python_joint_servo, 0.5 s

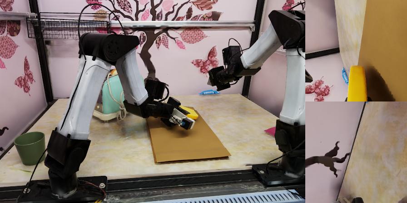R joints 5 98 55 15 -7 77, 485 -242 148, 86 19 -46, -41 -27 -87, 0. L joints -43 118 49 48 24 103, 319 -85 63, 35 -87 -34, -4 35 -94, 12. Camera -436 137 399, 93 -11 -34, -11 -99 0
right.servo_j([0.085, 1.716, 0.958, 0.267, -0.119, 1.345])
right.gripper.move(0.000)
left.servo_j([-0.752, 2.062, 0.860, 0.830, 0.416, 1.796])
left.gripper.move(0.012)

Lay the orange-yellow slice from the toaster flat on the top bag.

left.servo_j([-0.757, 2.087, 0.849, 0.839, 0.410, 1.801])
left.gripper.move(0.011)
